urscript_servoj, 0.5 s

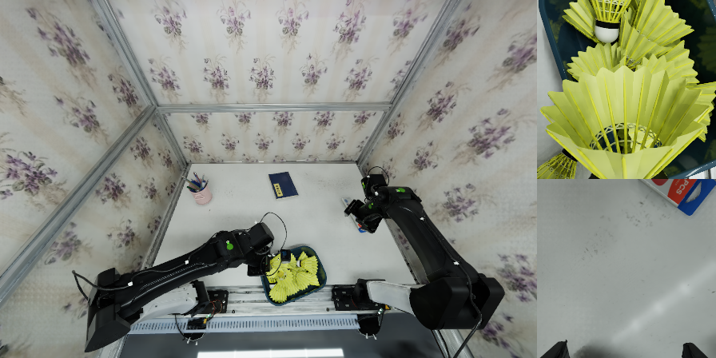R joints -2 76 69 -73 0 44, 248 -308 164, 19 0 -98, -70 -70 -13, 67. L joints -61 68 51 -47 14 29, 103 42 132, 1 -48 -88, -100 3 -3, 25. Camera -58 53 791, 65 -2 -76, -2 -100 1
servoj([-0.0301, 1.3309, 1.2124, -1.2745, 0.0043, 0.7669]) # right
rq_move(64) # right
servoj([-1.0639, 1.1873, 0.8988, -0.8240, 0.2411, 0.5030]) # left
rq_move(185) # left

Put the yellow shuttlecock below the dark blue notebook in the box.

rq_move(62) # right
servoj([-1.3194, 1.1363, 0.7585, -0.5479, 0.1627, 0.4585]) # left
rq_move(214) # left
